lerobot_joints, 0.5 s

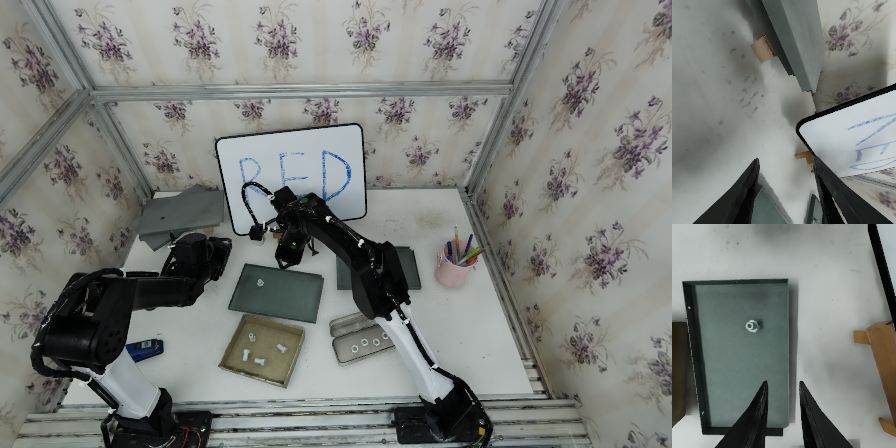R joints 36 145 135 -67 -15 -40, 399 63 73, 4 37 -93, 98 -18 -3, 28. L joints -10 99 40 27 1 -71, 439 234 78, 84 -14 -52, 43 -40 81, 50. Camera -146 -66 863, 65 -2 -76, -2 -100 0
{"right_j1.pos": 36.4, "right_j2.pos": 144.5, "right_j3.pos": 135.0, "right_j4.pos": -66.7, "right_j5.pos": -15.4, "right_j6.pos": -39.7, "right_grip.pos": 30, "left_j1.pos": -9.9, "left_j2.pos": 99.1, "left_j3.pos": 40.4, "left_j4.pos": 27.2, "left_j5.pos": 0.8, "left_j6.pos": -71.2, "left_grip.pos": 55}

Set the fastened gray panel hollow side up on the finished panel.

{"right_j1.pos": 36.4, "right_j2.pos": 145.4, "right_j3.pos": 135.2, "right_j4.pos": -65.9, "right_j5.pos": -14.5, "right_j6.pos": -39.1, "right_grip.pos": 31, "left_j1.pos": -6.9, "left_j2.pos": 108.6, "left_j3.pos": 32.3, "left_j4.pos": 67.8, "left_j5.pos": -10.1, "left_j6.pos": -84.9, "left_grip.pos": 55}
